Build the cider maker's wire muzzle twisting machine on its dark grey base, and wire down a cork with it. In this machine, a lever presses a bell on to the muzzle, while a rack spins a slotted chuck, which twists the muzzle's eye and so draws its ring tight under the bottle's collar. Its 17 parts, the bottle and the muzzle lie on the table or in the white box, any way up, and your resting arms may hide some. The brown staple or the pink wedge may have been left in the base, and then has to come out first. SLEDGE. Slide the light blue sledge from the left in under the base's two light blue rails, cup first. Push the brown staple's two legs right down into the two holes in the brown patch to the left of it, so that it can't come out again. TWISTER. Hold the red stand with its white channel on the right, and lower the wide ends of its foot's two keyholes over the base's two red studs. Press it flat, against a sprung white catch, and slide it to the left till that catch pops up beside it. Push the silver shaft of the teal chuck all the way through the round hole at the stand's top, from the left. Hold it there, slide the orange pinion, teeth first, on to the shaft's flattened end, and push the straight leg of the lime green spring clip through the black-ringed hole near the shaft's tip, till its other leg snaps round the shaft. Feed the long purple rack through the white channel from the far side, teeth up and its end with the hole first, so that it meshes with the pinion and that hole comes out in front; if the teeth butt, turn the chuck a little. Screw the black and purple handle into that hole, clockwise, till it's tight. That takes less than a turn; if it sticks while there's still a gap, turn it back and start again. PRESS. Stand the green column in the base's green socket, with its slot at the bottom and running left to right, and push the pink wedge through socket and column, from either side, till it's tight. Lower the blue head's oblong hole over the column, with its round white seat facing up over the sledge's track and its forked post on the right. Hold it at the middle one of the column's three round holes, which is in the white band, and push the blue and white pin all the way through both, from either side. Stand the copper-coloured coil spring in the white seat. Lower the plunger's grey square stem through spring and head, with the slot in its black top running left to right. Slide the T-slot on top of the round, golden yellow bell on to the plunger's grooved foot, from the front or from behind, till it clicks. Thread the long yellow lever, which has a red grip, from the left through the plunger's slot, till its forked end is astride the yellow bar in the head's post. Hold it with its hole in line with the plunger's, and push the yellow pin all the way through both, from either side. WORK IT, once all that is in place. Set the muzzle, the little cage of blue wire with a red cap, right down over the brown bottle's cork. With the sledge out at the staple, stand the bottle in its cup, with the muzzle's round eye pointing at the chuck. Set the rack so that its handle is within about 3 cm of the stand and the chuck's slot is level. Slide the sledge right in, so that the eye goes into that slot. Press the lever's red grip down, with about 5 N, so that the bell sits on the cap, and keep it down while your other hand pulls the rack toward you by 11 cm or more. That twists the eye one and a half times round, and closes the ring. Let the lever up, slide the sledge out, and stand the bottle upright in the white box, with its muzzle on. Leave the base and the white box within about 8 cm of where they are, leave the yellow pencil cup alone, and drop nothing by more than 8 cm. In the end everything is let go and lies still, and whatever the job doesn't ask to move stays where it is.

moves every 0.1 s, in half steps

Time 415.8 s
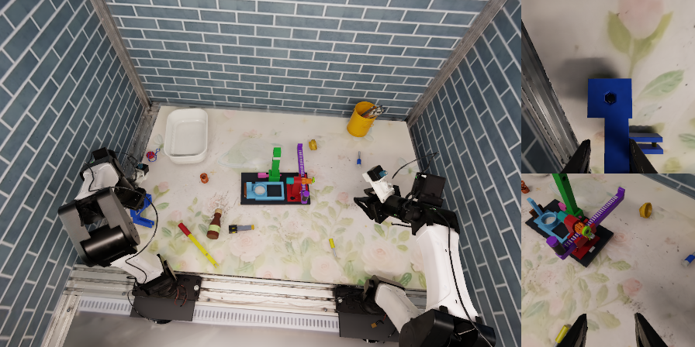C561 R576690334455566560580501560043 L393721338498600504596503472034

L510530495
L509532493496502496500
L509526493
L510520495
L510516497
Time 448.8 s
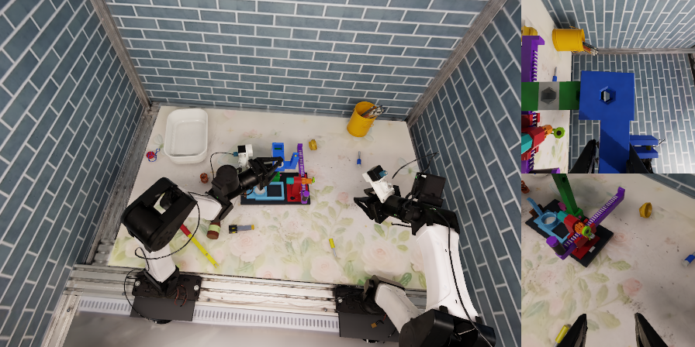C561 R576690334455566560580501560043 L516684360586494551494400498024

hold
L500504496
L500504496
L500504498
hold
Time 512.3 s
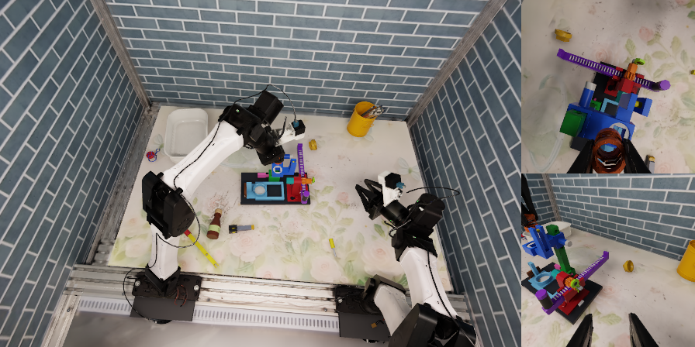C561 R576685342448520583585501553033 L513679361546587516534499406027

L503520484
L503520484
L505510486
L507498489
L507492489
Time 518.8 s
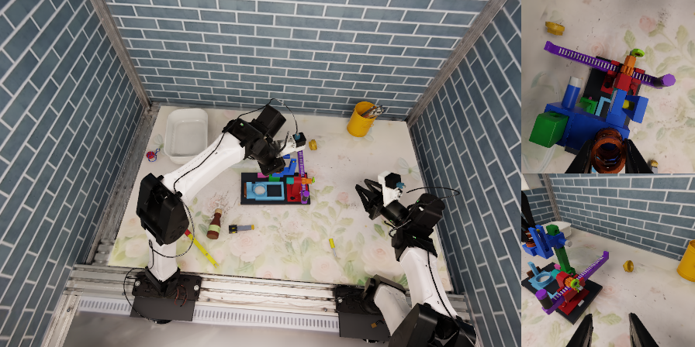C561 R576685342448520583585501553033 L513686358544588518533503406033

hold
hold
hold
hold
hold
L500500500500500500514
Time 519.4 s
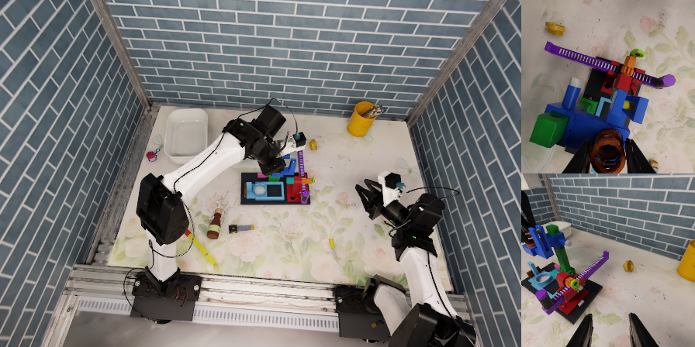C561 R576685342448520583585501553033 L513686358544588518533503406035

L500500500500500500514
L500500500500500500508
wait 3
L500502500
L498502498
L494494495498500502500
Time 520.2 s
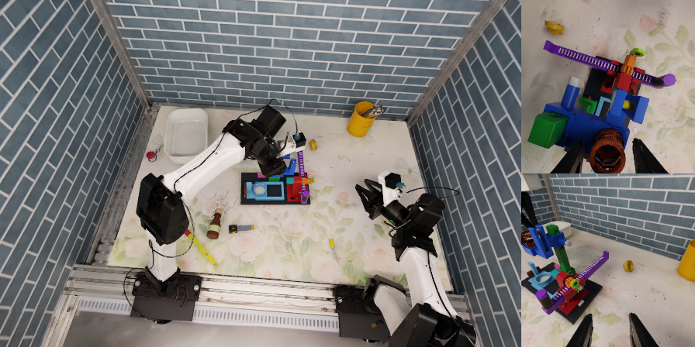C561 R576685342448520583585501553033 L513687358544588518533503406046

L489482493
L483466489
L477450488
L475434490
L475428488502502498500
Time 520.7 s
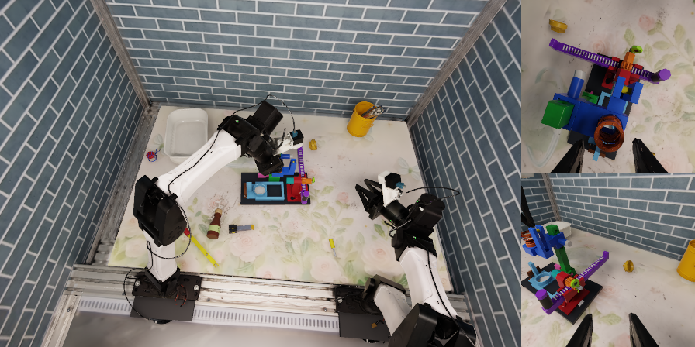C561 R576685342448520583585501553033 L510681357543588519533504406046

L481450490
L489474485
L495492486
L499496488
L501494492
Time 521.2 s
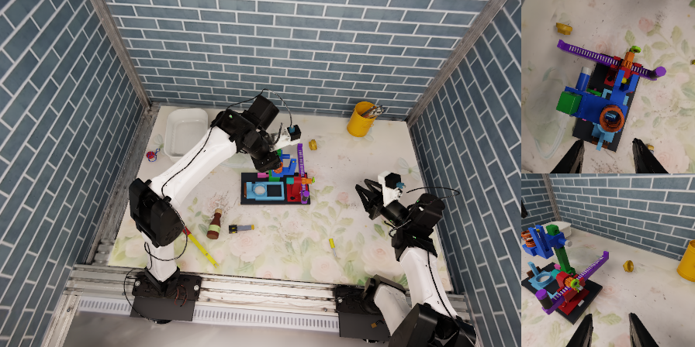C561 R576685342448520583585501553033 L508677357543588519533504406046

L501494492
L503494494
L504496496
L504500498
hold
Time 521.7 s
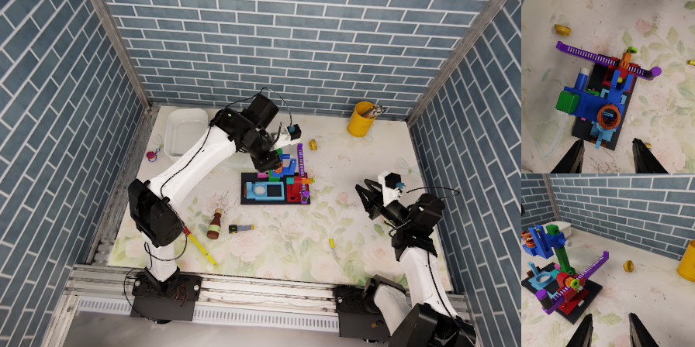C561 R576685342448520583585501553033 L508676356544588518532503405046

L502504500
L502504500
L502504500
L502504500
L502504502
L500504502
L500504502
R479514492491494489500 L483498510509496485500
R457530486480488478500 L465490515520492472500
R440528483479484470500 L437486512523488466500
R440518483481484466500 L427462514531488461500
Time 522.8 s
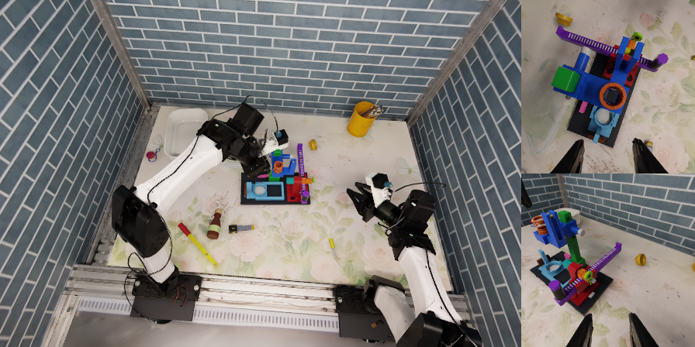C561 R568688341444530577580498560033 L500680355549585522537502407046

R459514488485490469500 L445452515533490463500
R463514487485490469500 L447464511529492465500
R461512489487490469500 L442478505525494468500
R455508488487486469500 L430488502523492468500
R453506490489486469500 L426484500523492468500
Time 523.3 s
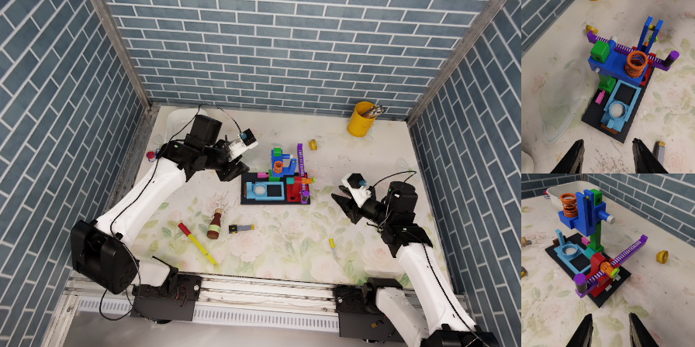C561 R556689338441545567571490570033 L484678354560572536547505412046

R453508490487486469500 L428478498527494468500
R453506490487486469500 L429478496527494468500
R453506490489486469500 L429484494525494468500
R453508492489486469500 L429486492525494470500
R455510490489486471500 L431486492525496470500
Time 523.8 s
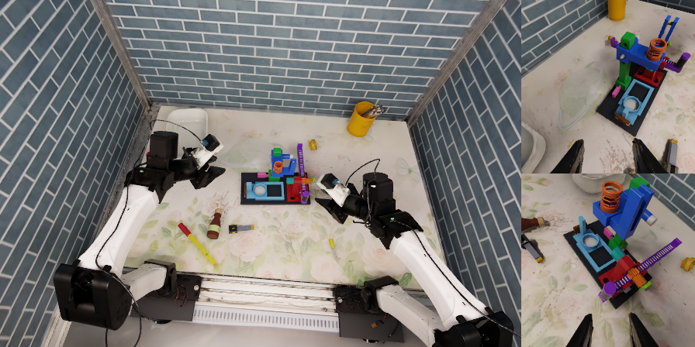C561 R543691335441559554558485580033 L466678353566556550557505418046

R451512490489484469500 L431488492526496472500
R449512488491484469500 L429490492524496474500
R453510490491484471500 L439490491522496476500
R451516490491484471500 L439492491522496478500
R447520491491482469500 L437494489522494478500
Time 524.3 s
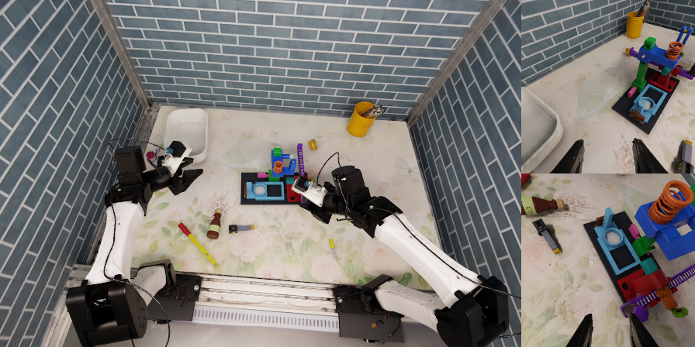C561 R531694333445573541543483589033 L449679353568541561566502425046

R453518490492482473500 L445496491521496482500
R451524488491482471500 L445496491521496482500
R449528486491480471500 L445496491521496482500
R455524488492484475500 L455498492517496486500
R455530486492482473500 L459504492513496487500
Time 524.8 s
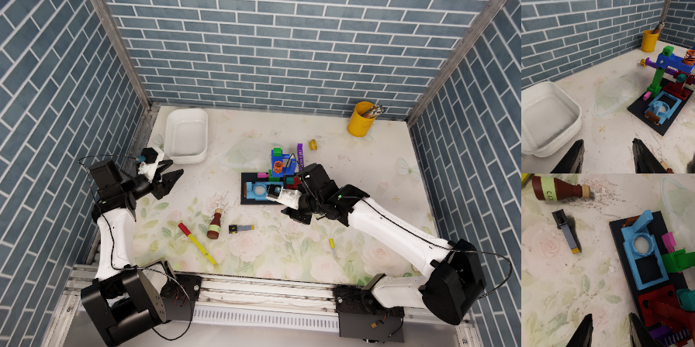C561 R518700330452583528527484595033 L436679353565529570573500432046

R453534486489480471500 L461504491513496487500
R457530488492482473500 L465508491509496489500
R452536482489478471500 L481506494507498491500
R454540480489478469500 L499500494506504495500
R456534484489480471500 L503500494506504497500
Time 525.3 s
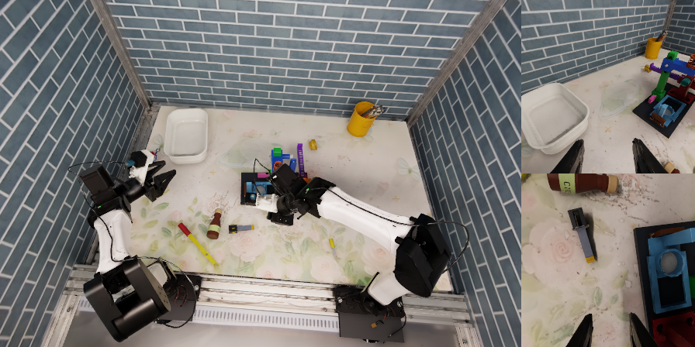C561 R505707328462591516511487599033 L431679352565523573575499434046

R452540482489478471500 L503502494
R454540482487478469500 L502504496
R460534483490480473500 L502504496
R464534483490482473500 L500504496
R476530482490484475500 L500502496
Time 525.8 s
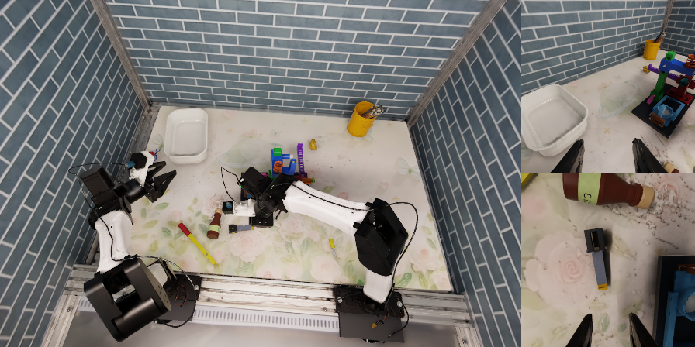C561 R493714326473596507498493600033 L431680352565521573574500433046

R477526486492486477500
R487522485492486479500
R495520484492488481500
R497516486494490482500
R497514488495492484500
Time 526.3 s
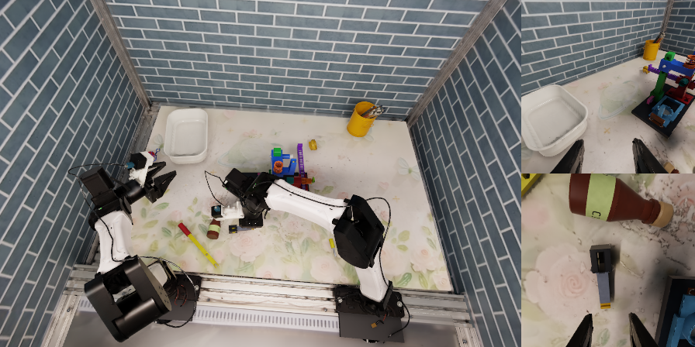C561 R487717325479598502492496600033 L431680352565521573574500433046

R497514488495492486500
R499514490495492486500
R499514490495492486500
R497514490495492486500
R503512490497492488500
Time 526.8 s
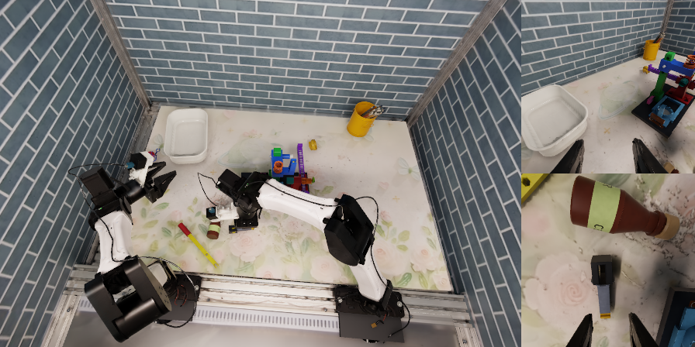C561 R484719325482598501489497599033 L431680352565521573574500433046

R509510489497494488500
R513508491497496490500
R513508491497496490500
R511508493497496490500
R511506491497496490500
R509506493497496492500
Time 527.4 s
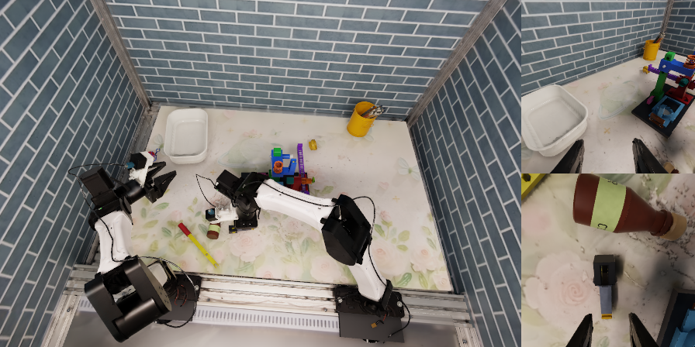C561 R484719324484599500487498599033 L431680352565521573574500433046

R507504493497498494500
R504502498
hold
hold
hold
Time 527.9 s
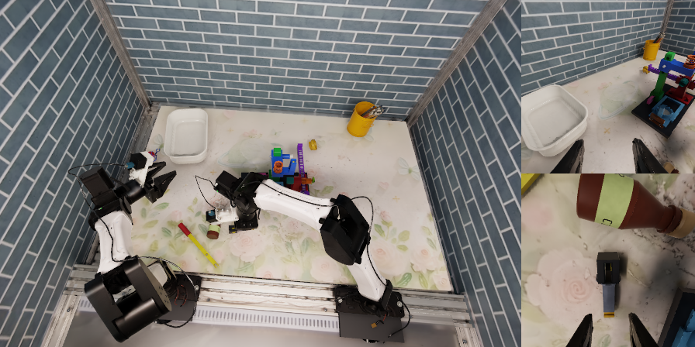C561 R485720324486599499487499599033 L431680352565521573574500433046

hold
R494518501500500502500
R488532503500500504500
R488538501
R492544499
R495540494
R497536494
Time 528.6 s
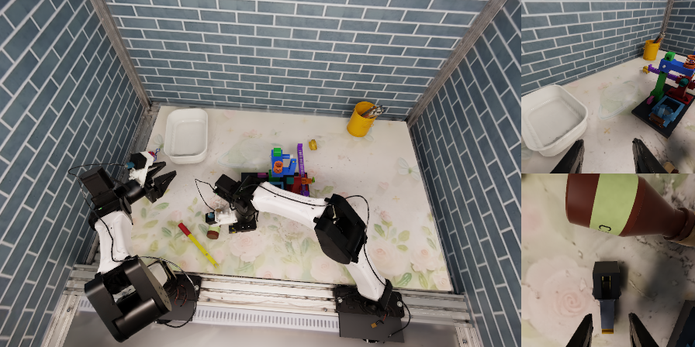C561 R484725324486599499486499599033 L431680352565521573574500433046

R498530496
R498528496
R499528494498502500500
R503530494496502498500
R505530492
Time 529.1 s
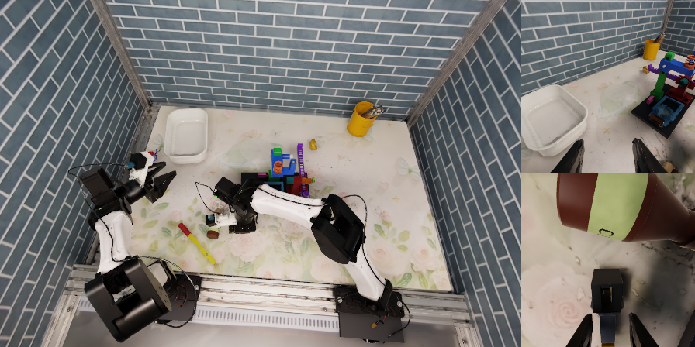C561 R483728324486599499486499599033 L431680351565521573574500433046

R505524494
R505518494
R503514494498502498486
R503512494498502498486
R503512494498502498492
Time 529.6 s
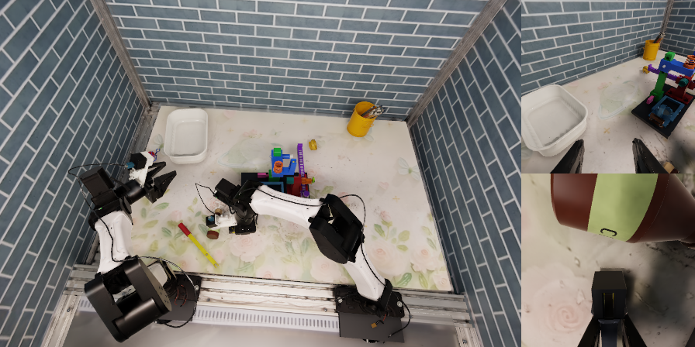C561 R484730324487599499486499599020 L431680351565521573574500433046

R504510496
R504510496
R504508496
R502506498498502500487
R500502500498502502487
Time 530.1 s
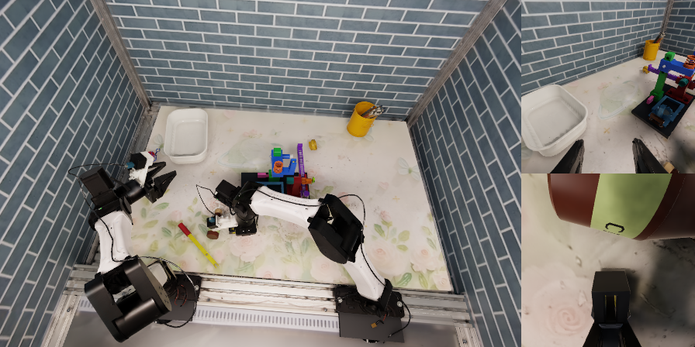C561 R484731323488599498486500599014 L431680351565521573574500433046

R498500500500500502494
R498500500500500502494
R498500500500500502494
hold
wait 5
R504470498498500500490
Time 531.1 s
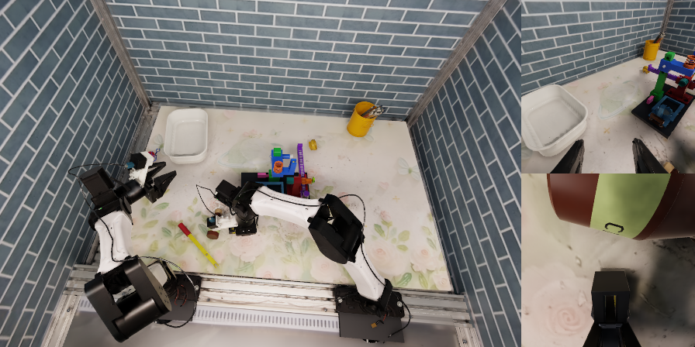C561 R484731323487599498486500599014 L431680351565521573574500433046

R508440497496502500490
R510438495
R500410500497502512490
R490386501500502524490
R484370505501504530490
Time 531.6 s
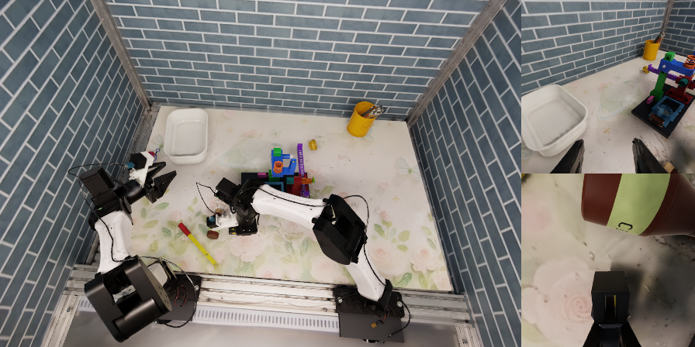C561 R484725321484599495486503599014 L431680351565521573574500433046

R487358509503506538490
R491362511501506538490
R495376508501506536490
R501382510499504538490
R505384512499504540490
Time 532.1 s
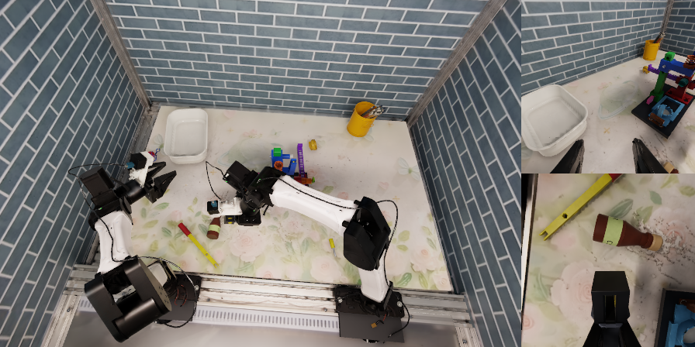C561 R483706323465593496490501599014 L431680351565521573574500433046

R507394513501502536490
R508392519503502540490 L528486500496510500500
R510392521504502542490 L556474501494520499500
R514392523504500544490 L576460501492528499500
R523378536504502550490 L595438506496536502500
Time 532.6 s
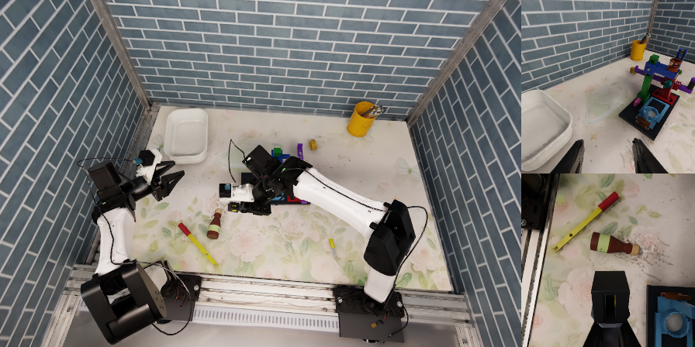C561 R486693327446584496495501600014 L440677351573522564566497425046

R530368546505500558490 L601426507498540504500
R541364553507500562490 L611424508498544504500
R545364554508500564490 L611430508494544503500
R545366552509500561490 L613434506494544503500
R545366550509500561490 L613434504494544505500
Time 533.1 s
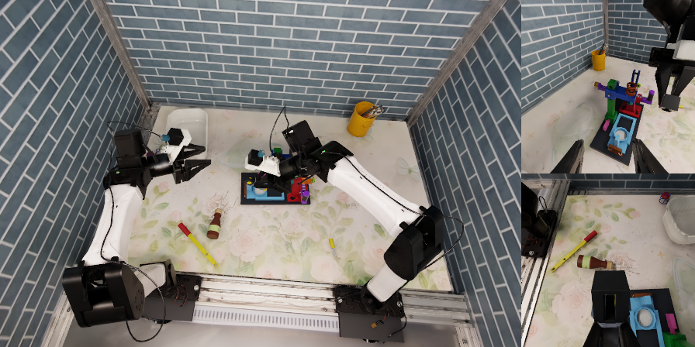C561 R496676340423563501503503600014 L464662352590523537538498408046

R545368550511500559490 L613432504494544505500
R549372550511500557490 L613432502496546504500
R542382541510500551490 L599440503496540504500
R535394529510500543490 L584452501498536504500
R527406516509498537490 L570460498498530502500
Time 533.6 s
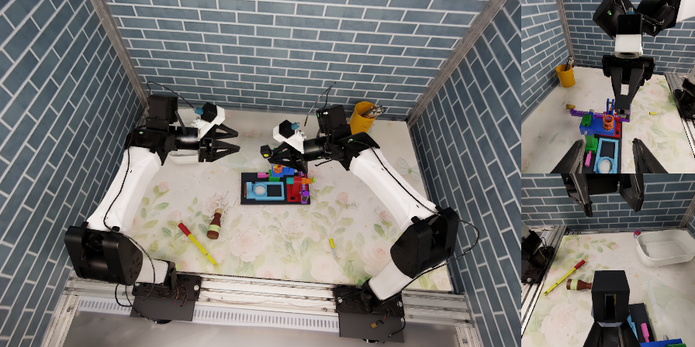C561 R505663352409540506508504600013 L485648354596526510511498401046

R516420503510498527490 L546476496498520502500
R516426503510498523490 L540478495498518500500
R516432503512500519490 L538478495500518500500
R521434506512502517490 L542474498502518498500
R521438506511502515490 L538476497502518498500
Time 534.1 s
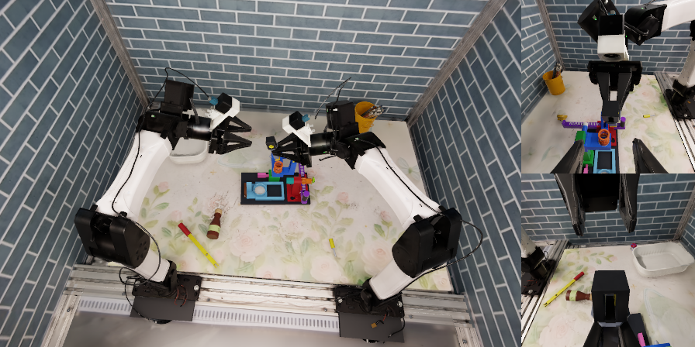C561 R507658355405531507509505599013 L492644354596527501502498400046

R516444501511500513490 L526484496500514498500
R512448495511500511490 L522484496500512498500
R509452493511500509490 L522486496500512498500
R509456491511500507490 L524484496502512496500
R509454491511500507490 L526482496502514496500
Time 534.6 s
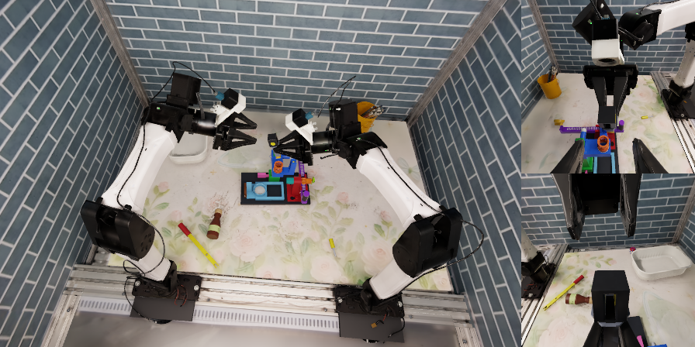C561 R508657355404528507509505599013 L495642355596528497498498400046

R509454491512500505490 L526484496502512496500
R509460493510500505490 L524482496502512496500
R504472496508500503490 L518488494500510496500
R502484502 L514490495500508496500
R498492504 L512494495500508496500
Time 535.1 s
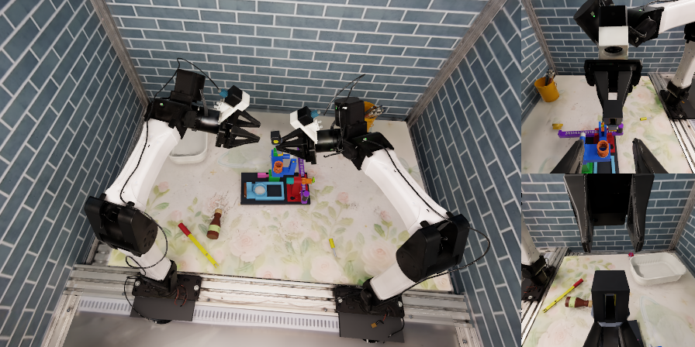C561 R509652354404525508509501600013 L497641355596528495495499400046

R498494504 L512494495502508496500
R500498504 L512494495502508496500
L512494497502508496500
R500506502 L510494497500506498500
R500506502 L506496497
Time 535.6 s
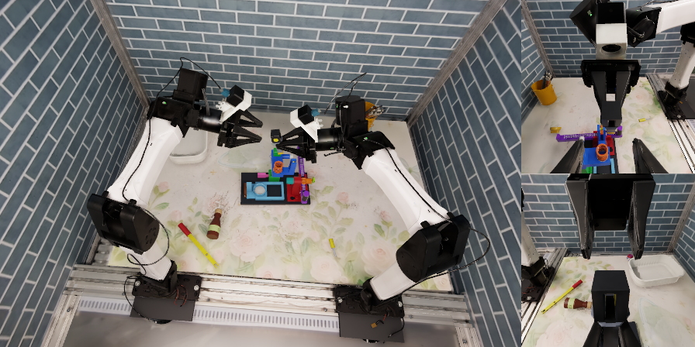C561 R509651354403525508509500600013 L499641355596527492492499400046

R500506502 L502496498
R500506502
R500506502
R500506502
R500504502
R500506502
R498504502 L518502504502498500500
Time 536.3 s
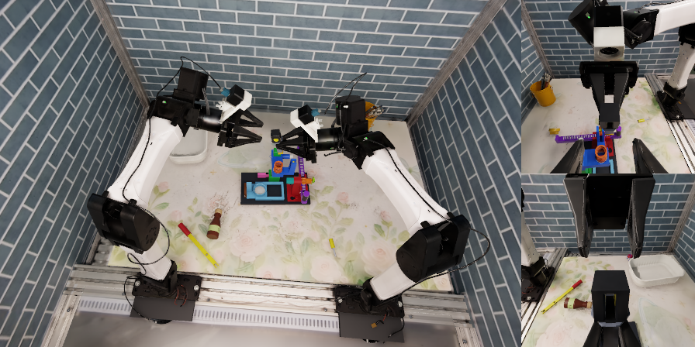C561 R509651354403525509509500600013 L499640354596526492492499400046

R500504502 L533502507502494502500
R500504502 L533504509502494502500
R498504502 L529510512502492504500
R498504502 L521510514502490504500
L521512512502490504500
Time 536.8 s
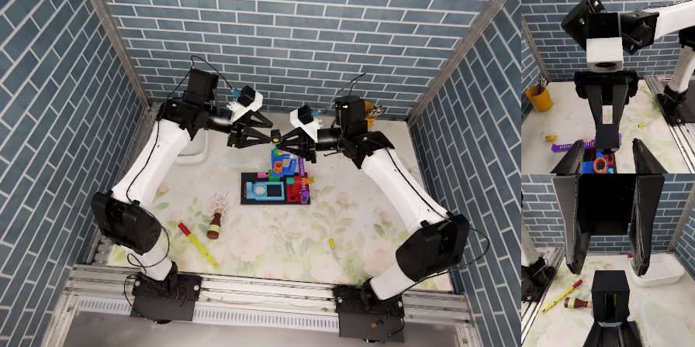C561 R509651354404525508509501600013 L506640353596526490490499401046

L517512511502492504500
L513510509502492504500
L511510507502492504500
L512512505502494504500
L514516503500494504500
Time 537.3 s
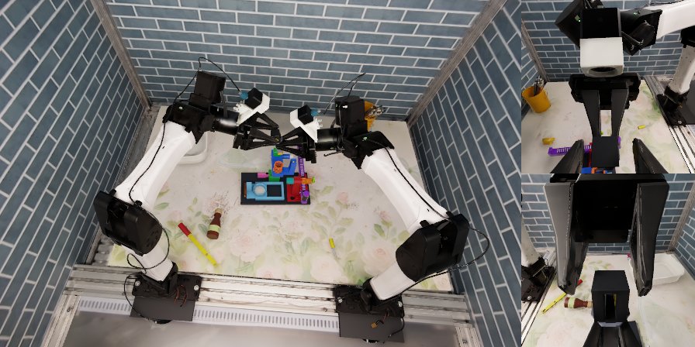C561 R509651355404525508509501600013 L509641352596526489489499401046

L508512505502494502500
L505512508502492502500
L499506510502492502500
L497502510504492502491
L497500508504492502491
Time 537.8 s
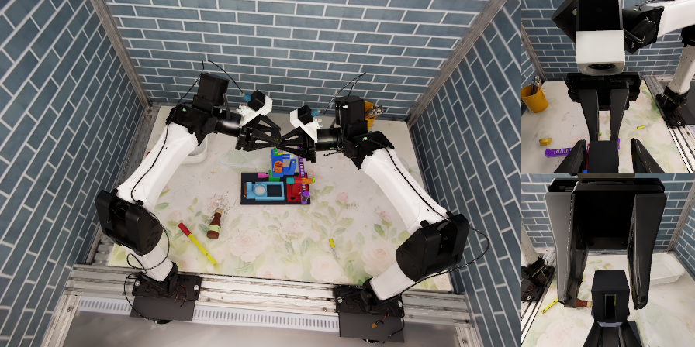C561 R509651355404525509509501600013 L510642352596527489489498401040

L497500508504494502495
L497500506504494502500
L496498502
L496496500
L498494498502498500487
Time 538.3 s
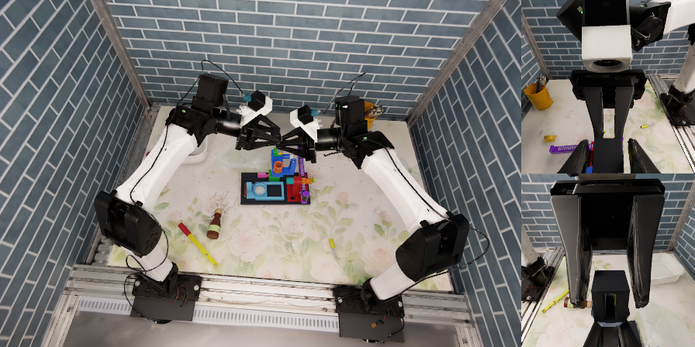C561 R509651355404525509509501600013 L510643353596528492492499400035

L498496500500500500487
L500500500500500500492
hold
hold
hold
L500502500500500500487
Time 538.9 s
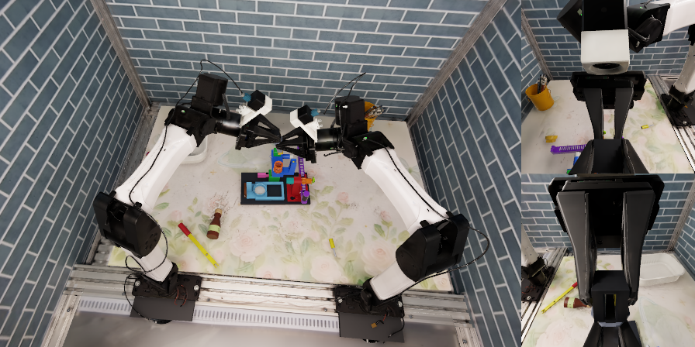C561 R509651355404525509509501600013 L510642353596528493492500400023

L500500500500500500487
L500500498498502500490
L500502498498502500491
L500502498498502500491
hold
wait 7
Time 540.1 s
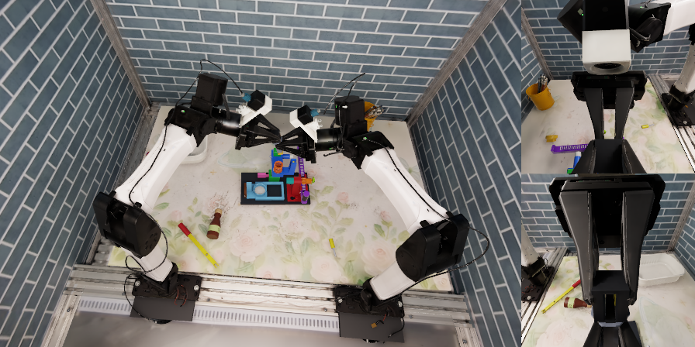C561 R509651355404525508509501600013 L510642353596528493493500400022

R500500502500500500514
hold
hold
R500502500498500500489 L503498506
R500504500498500500489 L503496506
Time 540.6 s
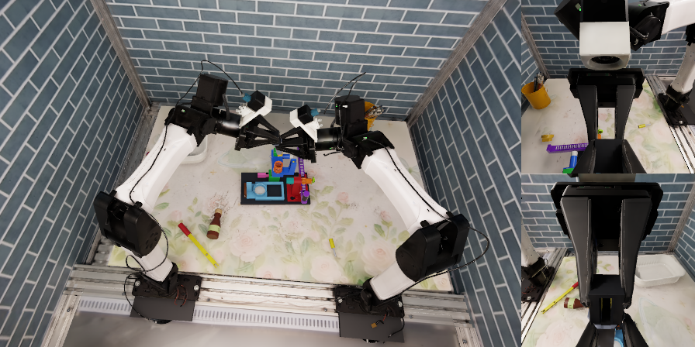C561 R509651354403525508509500600019 L510643353596528491492498400022

R500504502498500500494 L503496506
R500504502 L502496502
R500504502
R500504502 L502496502
R500504502500502498511
R500504502500500498511
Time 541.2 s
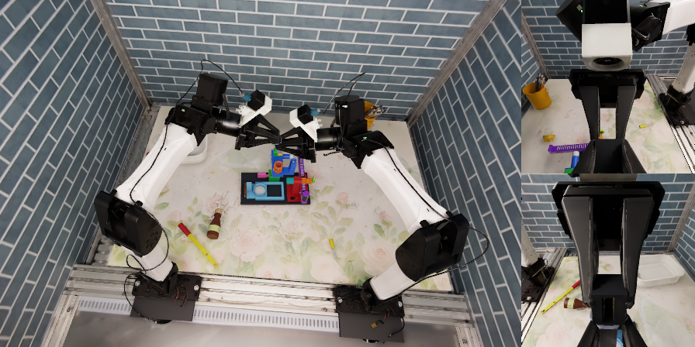C561 R509651355404525509509501600023 L510643353596528491492498400022

R502504500498500500506
hold
R502498496
R502498496
R501498494
